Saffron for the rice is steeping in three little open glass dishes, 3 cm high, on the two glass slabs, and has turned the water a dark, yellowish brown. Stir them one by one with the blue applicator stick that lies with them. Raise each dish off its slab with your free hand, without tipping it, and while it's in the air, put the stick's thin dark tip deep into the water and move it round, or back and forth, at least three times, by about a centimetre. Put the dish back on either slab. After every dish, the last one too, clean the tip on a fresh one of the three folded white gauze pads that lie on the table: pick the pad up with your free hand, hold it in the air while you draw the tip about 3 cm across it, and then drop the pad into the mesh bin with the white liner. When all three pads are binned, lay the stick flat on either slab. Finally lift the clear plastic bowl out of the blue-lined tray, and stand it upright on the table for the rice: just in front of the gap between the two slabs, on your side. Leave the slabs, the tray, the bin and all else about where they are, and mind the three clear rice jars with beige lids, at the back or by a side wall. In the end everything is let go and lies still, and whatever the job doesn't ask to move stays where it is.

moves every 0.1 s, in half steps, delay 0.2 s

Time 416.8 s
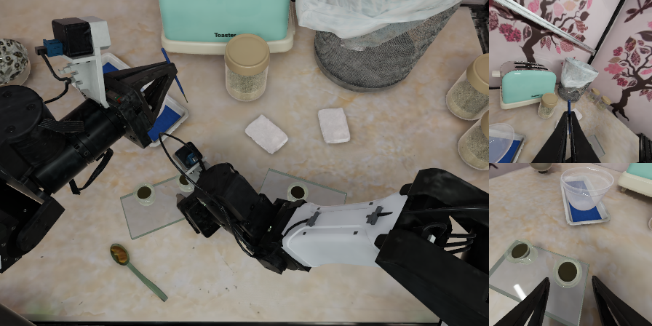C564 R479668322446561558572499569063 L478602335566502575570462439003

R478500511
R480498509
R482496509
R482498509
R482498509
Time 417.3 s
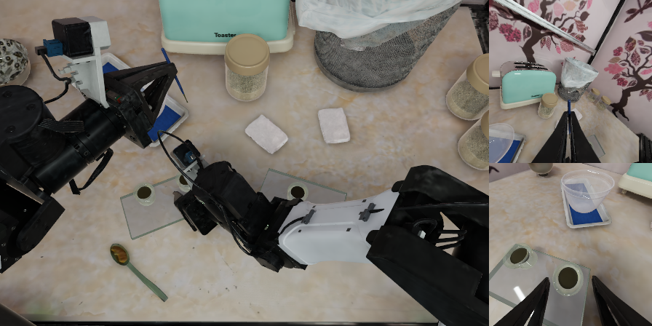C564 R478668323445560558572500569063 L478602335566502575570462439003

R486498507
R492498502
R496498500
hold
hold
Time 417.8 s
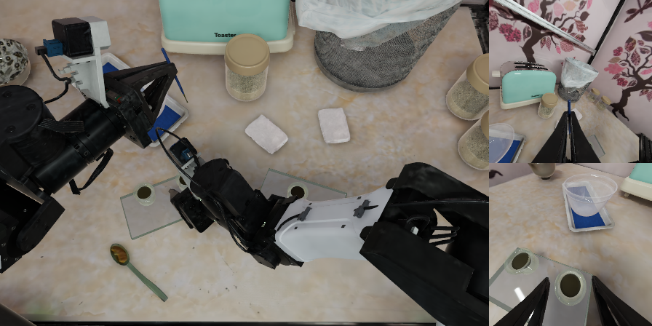C564 R476668324443559557571501570063 L478602335566502575570462439003

hold
hold
R500502500500500500460
R500500500500500500460
R500500500500500500477
R500500500500500500487
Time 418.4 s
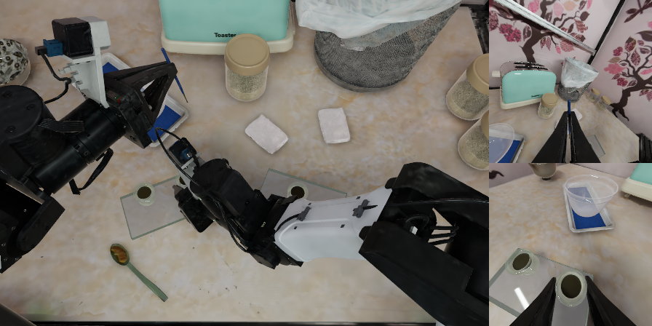C564 R476668324443559557571501570039 L478602335566502575570462439003

R500500500500500500487
R500500500500500500487
R502470500
R502438500
R534406496 L516526501500504500499
R564376495 L534552502500508500499
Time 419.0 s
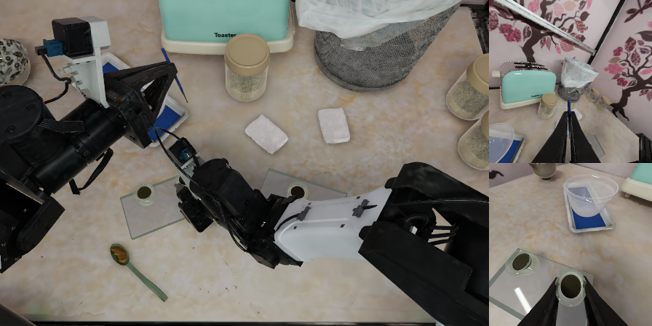C564 R476668324443559557571500570034 L478602335566502575570462439003

R602388491 L550580500500510500499
R633430480 L558604495496512500499
R611474481494498490490 L555588483500510500499
R575488487491496488490 L551562476504508496499
R532494489494494492490 L542538466506506494499
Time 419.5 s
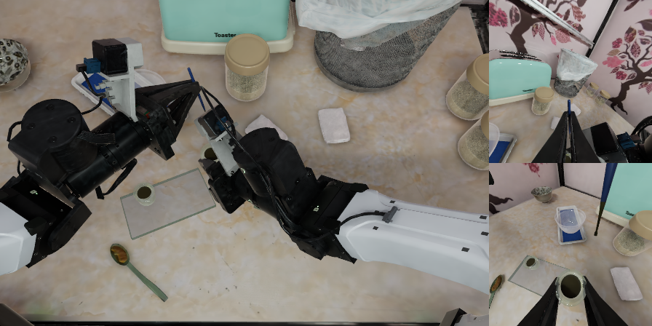C564 R491646326442555561573501568034 L486614335571504570566462435003

R513500485496494494490 L536532464506504496499
R505494488 L517526477
R504490490 L504520490
R502486492 L498518492
R502486492 L500520492
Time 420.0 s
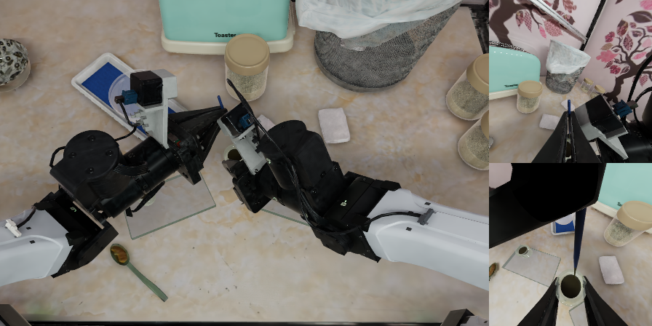C564 R497647325445560558573500569034 L494620330575501567562463431003

R502486494 L498524492
R502492496 L498528494494498502499
L498526496494498502499
R502504498 L498518498
R502504498 L498508500
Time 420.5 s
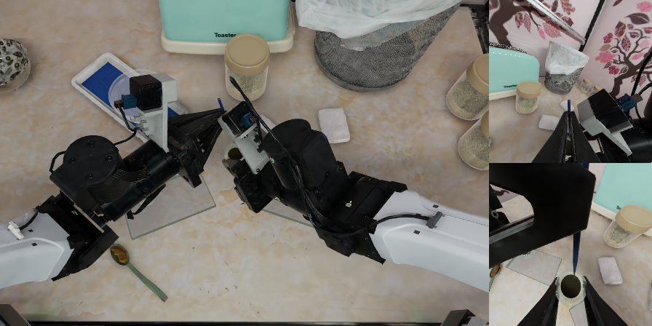C564 R498644325444559558572500569034 L494621329575500566562463430003

R502504498
R502504498
hold
hold
hold
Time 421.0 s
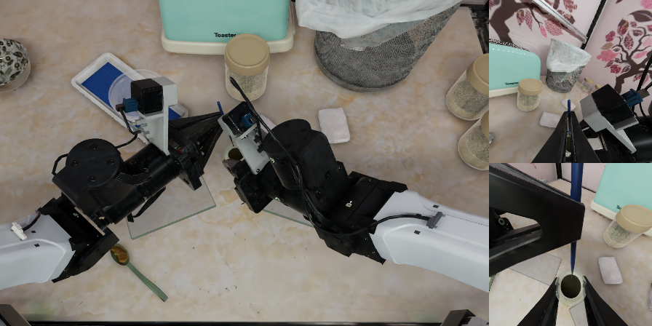C564 R498645324444559558572500569034 L494622329574501567562463431003

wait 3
L504504496
L506508492
L506516492
L504520496
L502522498
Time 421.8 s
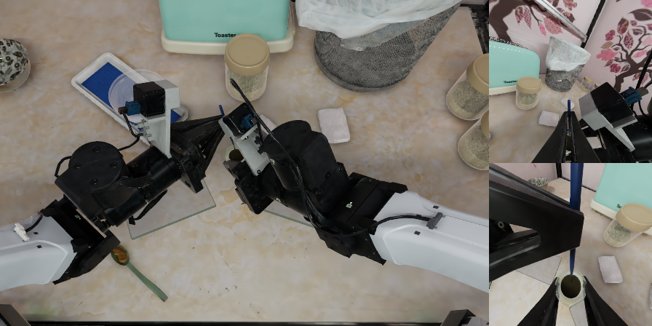C564 R498645324444559558572500569034 L495624328575502567562462431003

L502520498
L500508500
L500500502
L494490498506498496499
L488490493
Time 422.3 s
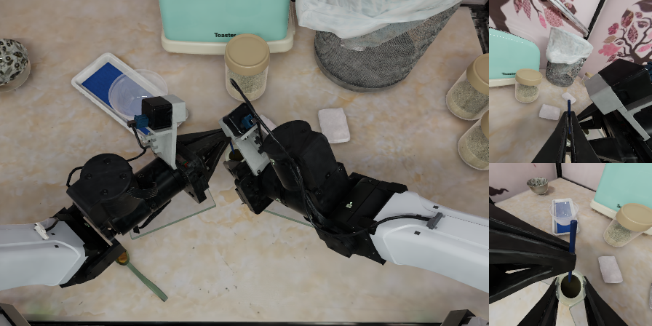C564 R498645324444559558572500569034 L495630327575504567563462432003

L494492492
L502488496
L510488504
R498496502 L515488511
R498496502 L511486518
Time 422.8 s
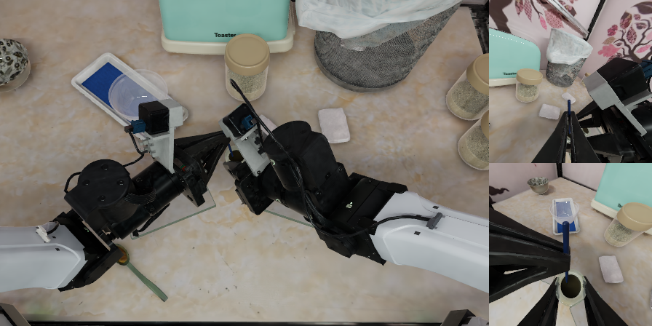C564 R498645324444559558572500570034 L495630326574503567563462432003

R498496502 L507486522
R498496502 L497486514
R498496502 L490488508
R498496502 L488488501
R498498502 L486488495
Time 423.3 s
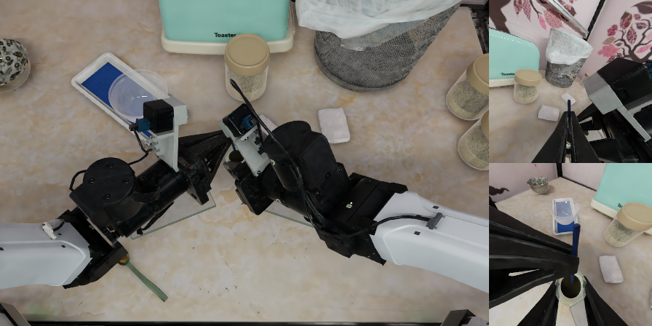C564 R498645324444559558572500570034 L496630327574502567563462432003

R498496502 L494488490
R500496504 L502488492
R500496504 L510488504
R498496502 L514488509
R498496500 L509488518
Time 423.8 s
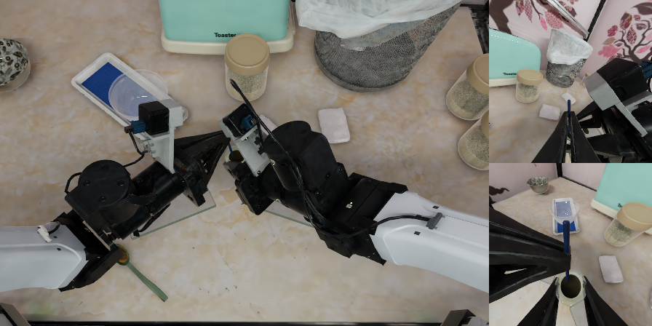C564 R498645324444559557572500570034 L495630326574502567563462432003

R498496502 L507486522
R498496502 L497486516
R498496502 L490486508
R498496502 L488488503
L488488493
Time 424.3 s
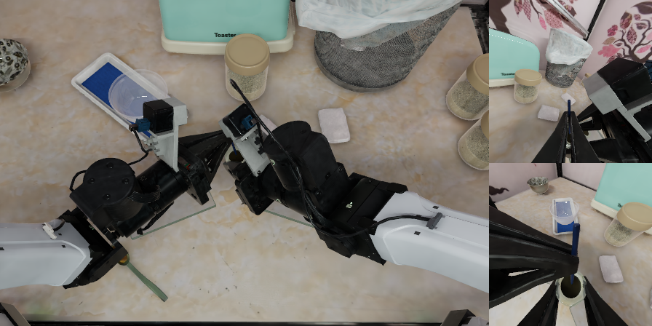C564 R498645324444559558572500570034 L496630327574502567563462432003

L494488490
L502488492
L510490504
L514490509
L511490518
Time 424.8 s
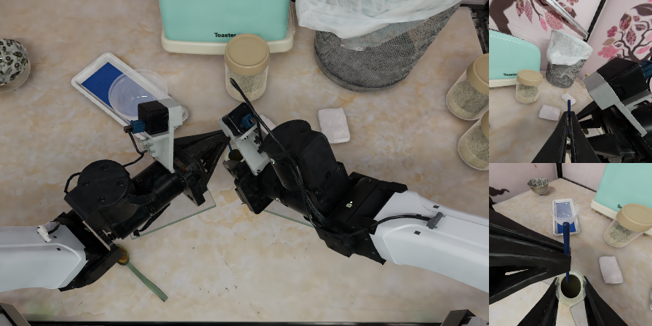C564 R498645324444559558572500570034 L495630326574502567563462432003

L507490522
L497490514
L490490506
L486492501
L486492493
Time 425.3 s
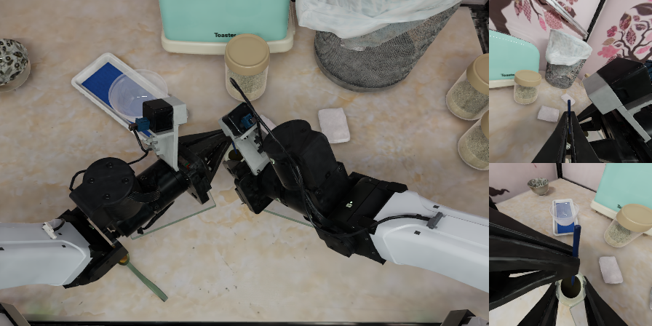C564 R498645324444559558572500570034 L496630327574502567562462432002

L494492490
L502492494
L510492504
L515492511
L511492518
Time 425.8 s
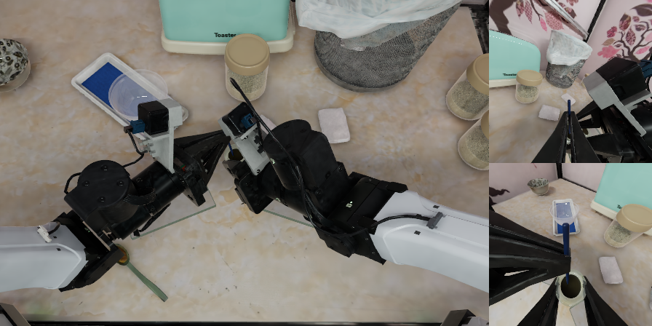C564 R498645324444559558572500570034 L495630326574501567562462432003

L507492522
L497492514
L490492506
L492490504
L496488500
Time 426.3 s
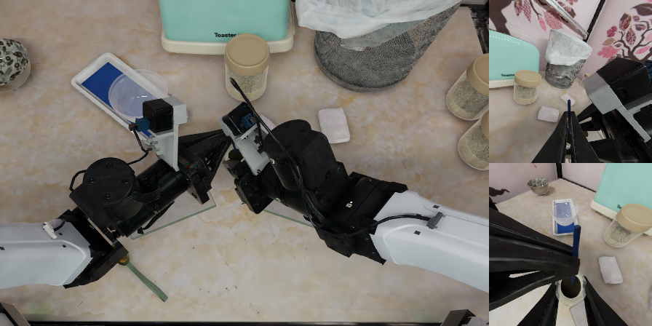C564 R498645324444559558572500570034 L496630327574501567562462432003

L496474500
L494462502
L494456504
L496456508
L489464519
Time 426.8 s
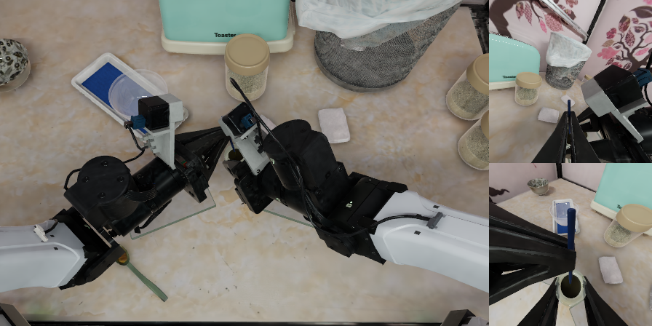C564 R498645324444559558572500570034 L495627327574501567562462432003

L481470527
L475478533
L475478533
L487478521
L496478510
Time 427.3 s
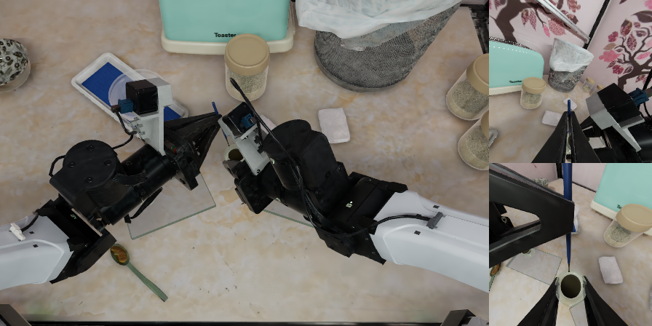C564 R498645324444559558572500570034 L492623330573502569564462433003

L502478504502506500499
L502476504
L500474506
L498472506
L498478506
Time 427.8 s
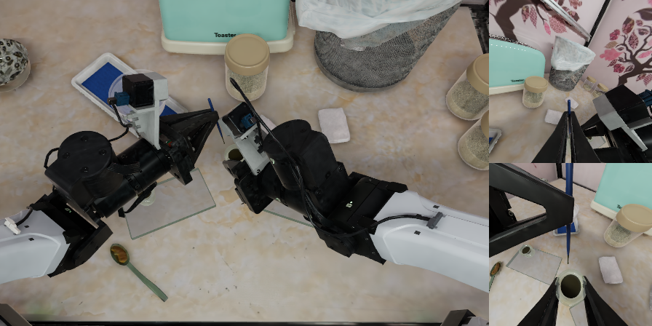C564 R498645324444559558572500570034 L491624331574504567563461433003

L498490504
hold
hold
hold
hold
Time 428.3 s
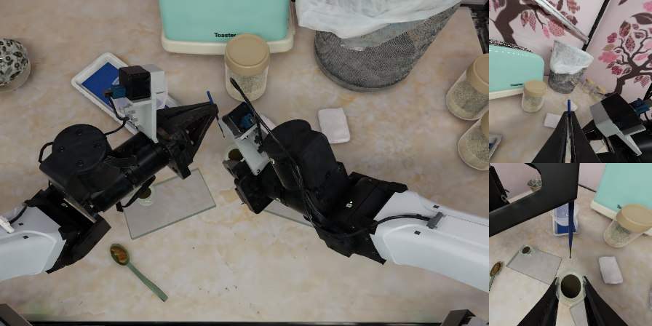C564 R498645324444559558572500570034 L490621332574502567562462432003

hold
R488516493 L466498502502494500499
R473528487 L432496503502486500499
R432546493 L400500503500482500499
R396560501 L390512497498480502499
R390572511 L390524495494482504499
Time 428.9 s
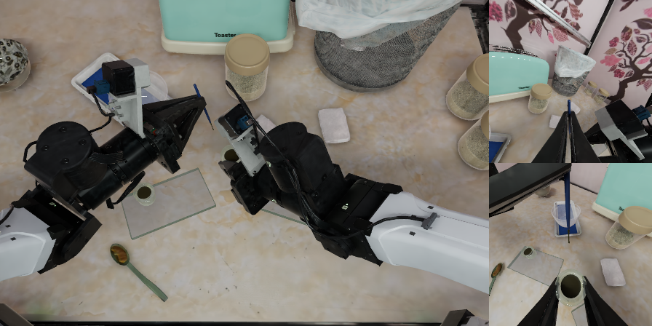C564 R495646324443558558571500570034 L484618334571499571565462434003

R403572518502506504490 L394530493490484504499
R449568516502508506490 L402532492490486504499
R479564513502508504490 L412534492490488504499
R494542508504508504490 L452538490488496505499
R500534506504506504490 L483538489488502503499
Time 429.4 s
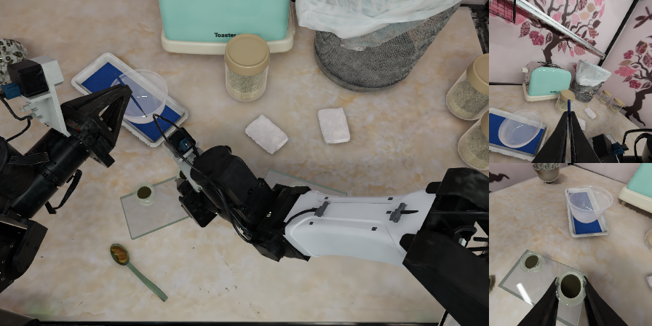C564 R477662324443561555569500572034 L459615335557496582576464446003

R504530500 L505536488488506503499
R508534496 L506534490490504502499
R512534493498504496490 L504532492492502502499
R514532491496504494490 L502528492492502500499
R516532489496504494490 L502522494
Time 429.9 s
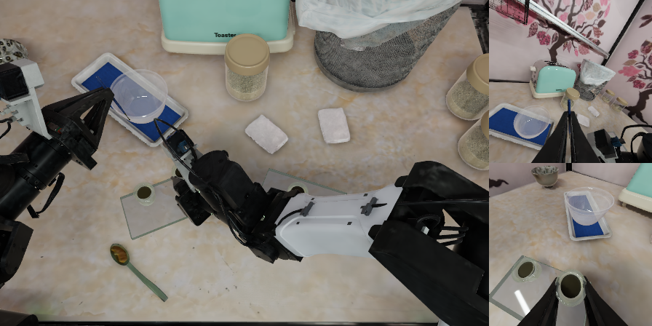C564 R475664326441556558570501571034 L454616335556498583577463447003

R516532489496504492490 L502512498
R516532489496504492490 L500506500
R516532489496504492490
R514530491496502494490
R510522496
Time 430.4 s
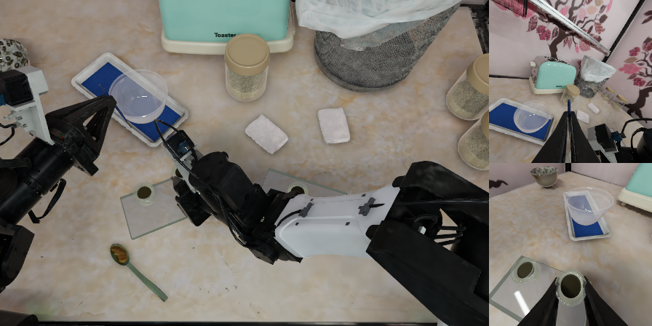C564 R475665326442556558571501570034 L455619334557501582576462448003

R506510498
R500500502
hold
hold
R500500500500500500523
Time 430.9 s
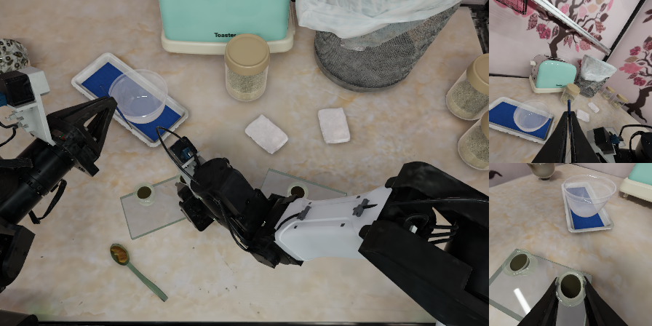C564 R476668325443559558572500570034 L455620334557502582576462448003

R500500500500500500523
R500500500500500500516
hold
hold
hold
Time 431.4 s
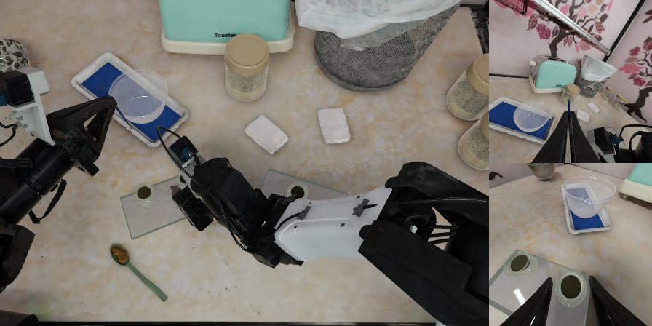C564 R476668325443558558572500570055 L455620334557501582576461448003

R512470489
R523438479
R568424493494512496500
R603418513490522496500
R636450536484532491508
R662492551475540485508
R668518546469540481508
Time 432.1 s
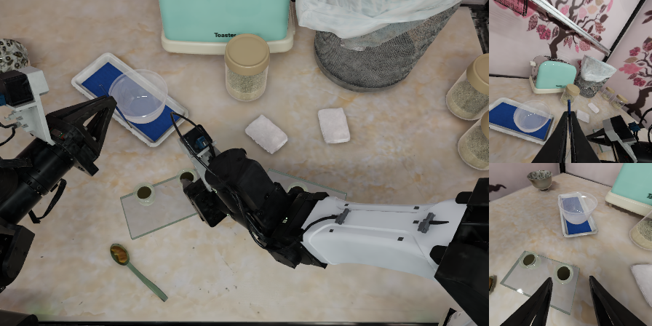C564 R485656325446558561575502566057 L454619334557501582576462448003

R664522541467538483500
R658516537469536485506
R654512535471536487500
R650510535471536489506
R644504539474534491500
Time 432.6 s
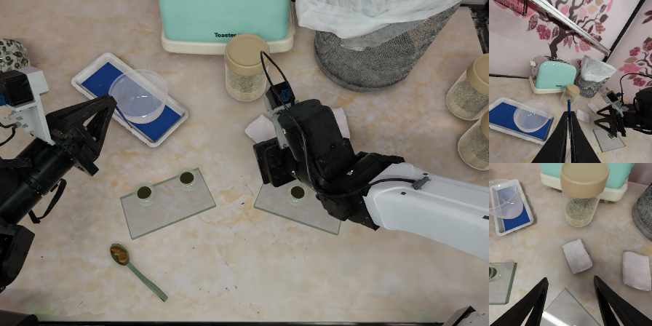C564 R518657339472572564592502539069 L454619334557501582576462448003

R622494538480528495500
R602498533482522495500
R557506511484510495500
R522506499486500497500
R502500492492494498500
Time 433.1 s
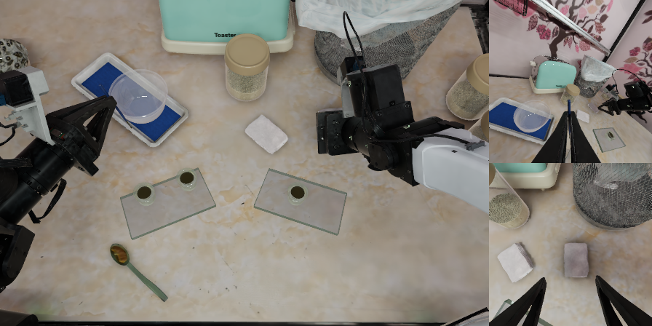C564 R546659348492580560599501512073 L454619334557501582576462448003

R496494496494494500500
R494492498496494500500
R494492498
R496494500
hold
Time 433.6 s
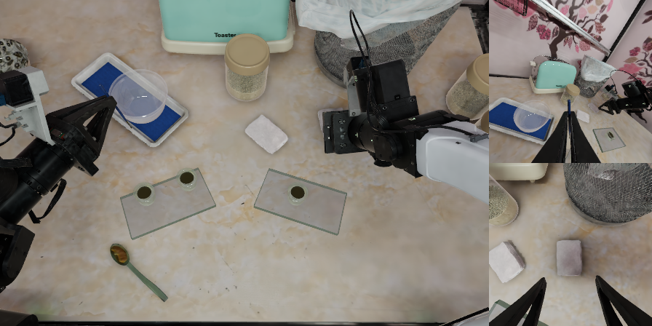C564 R548660348493582556599500512073 L454619334557501582576462448003

hold
hold
hold
hold
R500520508
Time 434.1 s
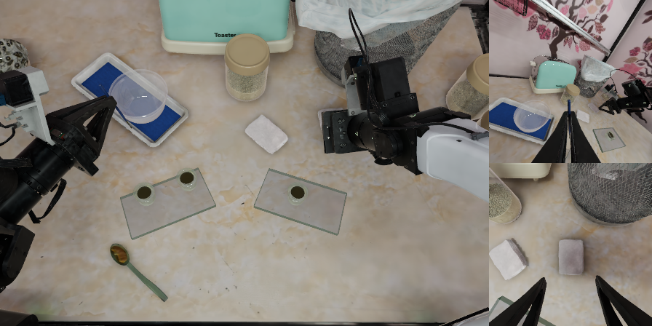C564 R548659347492583555599500514073 L454619334557501582576462448003

R499544514
R497560518
R499564516
R501550512
R503538512
R502526510
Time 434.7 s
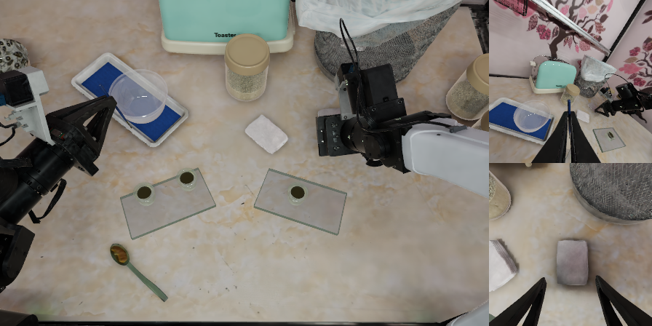C564 R547668350492584553599500514073 L454619334557501582576462448003

R504524506
R506522500
R508522498
R508518496
R508516494
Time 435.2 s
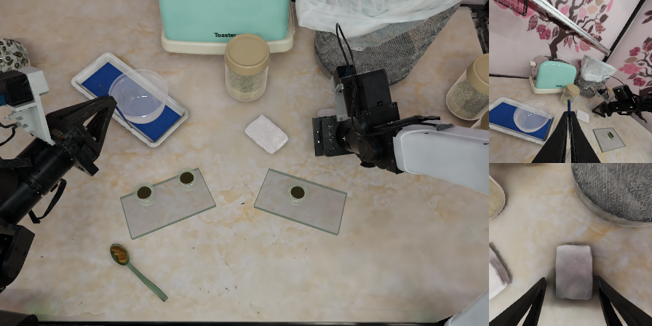C564 R546671352491583555599501515073 L454619334557501582576462448003

R508514492
R508514492
R508516492
R506514492
R504508496
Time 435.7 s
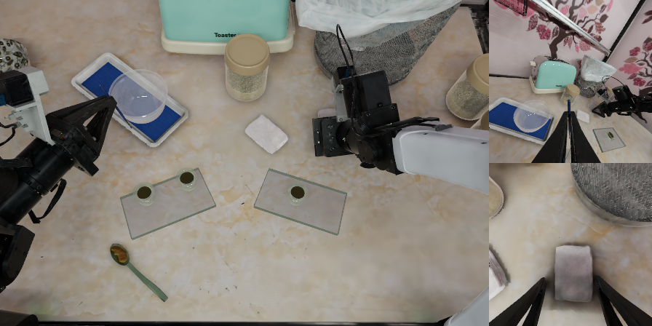C564 R547672352491583556599501514073 L454619334557501582576462448003

R504506496
R504508494
R504508494
R504506494
R502504494496500500461
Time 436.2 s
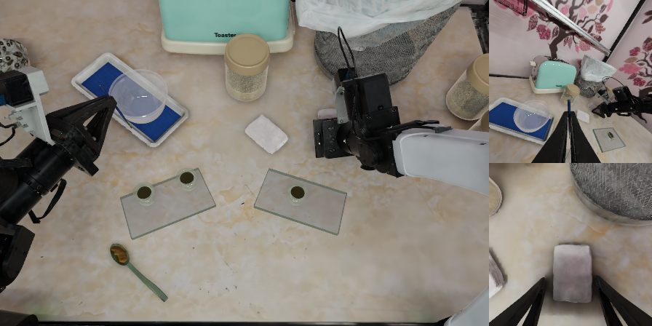C564 R547672352491582556599501514073 L454619334557501582576462448003

R502500494496500500461
R502474494496500498480
R500446492496498498490
R481410479500492500490
R459378472508484504490
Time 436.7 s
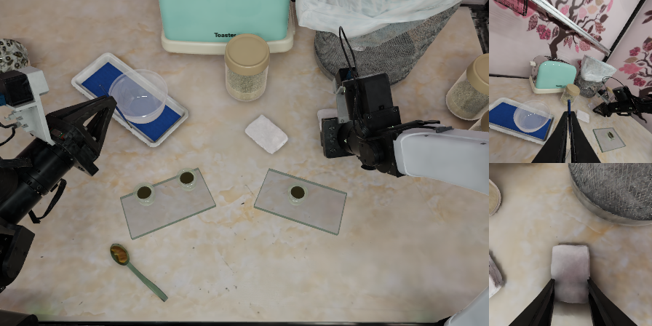C564 R547672352492583556599501514045 L454619334557501582576462448003

R418380458520472509490 L532500499500504500499
R383402441527460513490 L562500499500508500499
R368434424527454513490 L590496498502512500499
R370452418527454515490 L594486504506512500499
R371444428531456517490 L593468512510508498499
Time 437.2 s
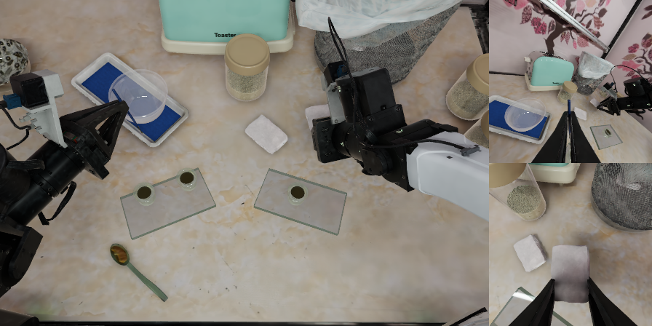C564 R536658342482580557596502528045 L461622333561504579574461445003

R367430434537456520490 L593458514514506495499
R367422442537456522490 L593460510514506495499
R373422446537460524490 L590466506512506493499
R395422483535466522490 L580476496510506494499
R415420514531472521490 L571480487510506494499
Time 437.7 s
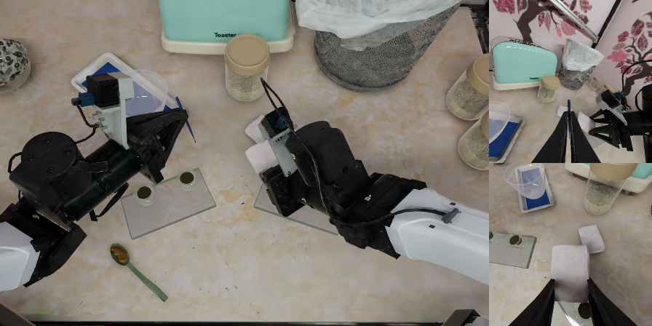C564 R512655323458572555582503558045 L481624332570506571568461437003

R441428529525482517490 L555486479510506494499
R457438526519490515490 L547488476510506494499
R471444519517494513490 L529482487510502494499
R477450515515496511490 L518480495508498494499
R479452515513496511490 L506480502506496494499
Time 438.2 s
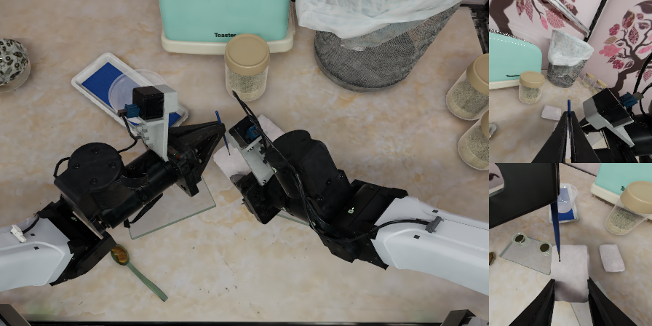C564 R501651321448565555573501569045 L494627327575506566563462432003

R479452515513498511490 L506484502506498496499
R481456513511498512490 L506488500
R486466509508500510490 L508490500
R492478502504500506490 L506490500
R496488500 L504492502
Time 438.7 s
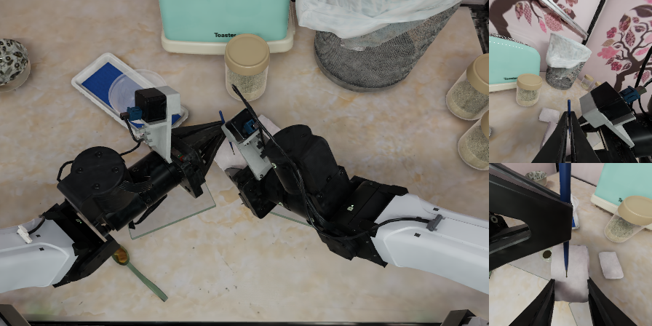C564 R499647323445561557572500569044 L494625327574503567563462432003

R498490500 L502492502
R500494500 L502494502
L502494502
L502496502
hold
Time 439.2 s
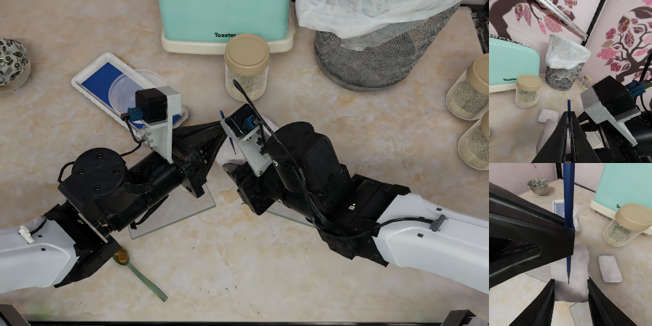C564 R498645324443558558572500570044 L495625327574502567562462432003

R502504498
hold
R502504498
R502504498
R502504498
R502504498
hold
R502504498
R502504498
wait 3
L500512498
L502524498
L502532498
L500534494
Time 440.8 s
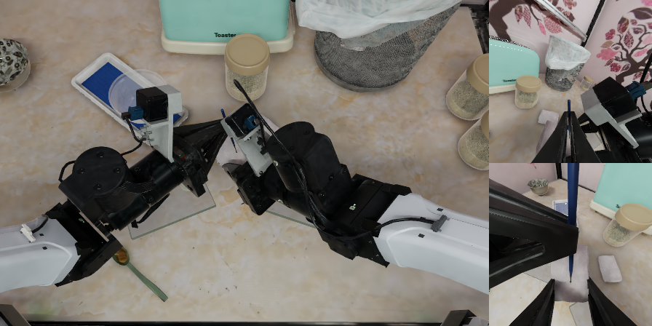C564 R498645324444559558572500569044 L495625328574501567562463431003

L494526492
L492518492
L486510499
L482510503
L478508507
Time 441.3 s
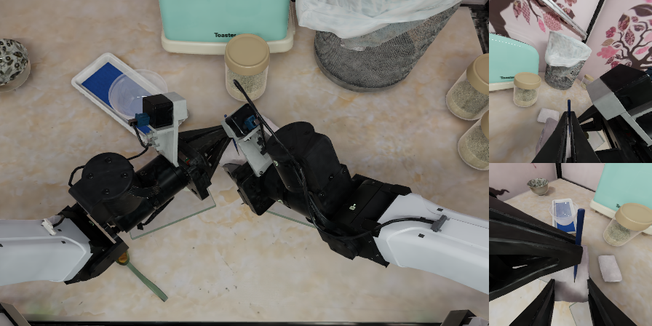C564 R499645324444559558572500569044 L496629328575500566562463431003

L473506513
L473504515
L473502515
L473500517
L473500517
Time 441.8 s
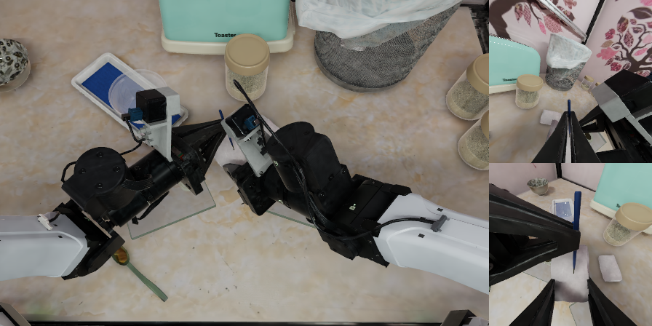C564 R499645324444559558572501569044 L494628330575499566561463430002

L477502515494498502499
L479502513494498502499
L482504511494500502499
L484504509494500502499
L488506507494500502499
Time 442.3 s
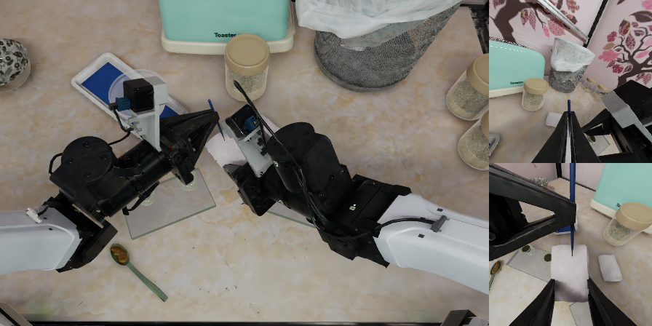C564 R499645324444559558572501569044 L490626333575499567562463430002

L490506504494498502499
L490506502494498502499
L490506502
L490506502
L492506502
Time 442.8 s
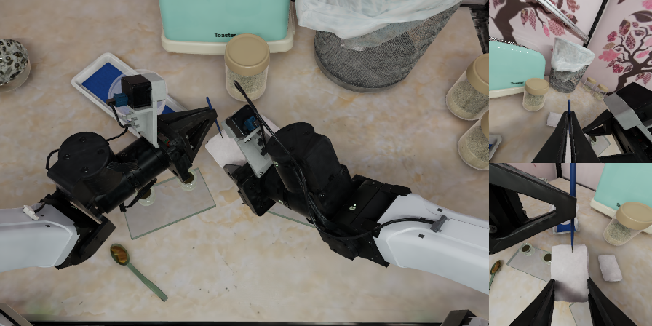C564 R499645323444559558572501569044 L490626334575499566561463430002

L494506500
L496506500
L498508500
L498508500
L498506500
